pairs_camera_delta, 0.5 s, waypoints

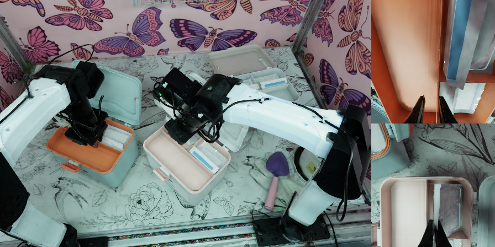R -19 20 718, -28 28 92, 70 -60 40, 1. L -252 52 734, 0 58 82, 40 -75 53, 18. Camera 782, 0 -56 -83

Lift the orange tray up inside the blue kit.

R: grip=-1 | L: position x=-1 y=+8 z=+13 rotation rx=+0.7 ry=+0.4 rz=-0.3 grip=+1
